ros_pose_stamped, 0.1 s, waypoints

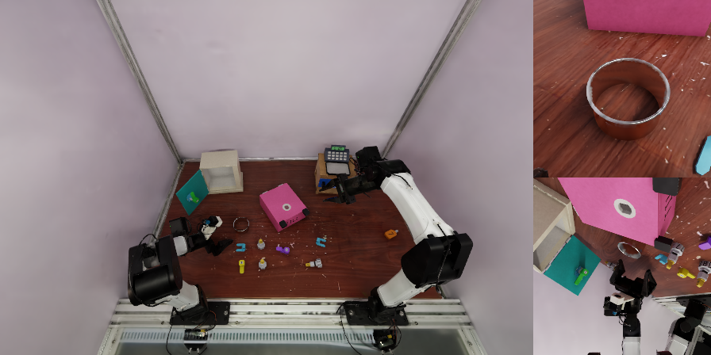R 330 -140 247, 14 74 -66, -84 -26 -47, 30. L 282 252 47, 51 -74 -44, -82 -58 1, 94. Camera -112 59 873, 64 1 -77, 0 -100 -2
right_pose: {position: {x: 0.3296, y: -0.1398, z: 0.2469}, orientation: {x: -0.781, y: 0.469, z: 0.141, w: 0.387}}
right_gripper: {position: 0.0299}
left_pose: {position: {x: 0.2820, y: 0.2524, z: 0.0472}, orientation: {x: 0.754, y: -0.389, z: 0.468, w: 0.247}}
left_gripper: {position: 0.0944}

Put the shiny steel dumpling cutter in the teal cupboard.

right_pose: {position: {x: 0.3299, y: -0.1401, z: 0.2465}, orientation: {x: -0.782, y: 0.467, z: 0.146, w: 0.387}}
left_pose: {position: {x: 0.2896, y: 0.2364, z: 0.0478}, orientation: {x: 0.738, y: -0.401, z: 0.477, w: 0.259}}
left_gripper: {position: 0.0955}
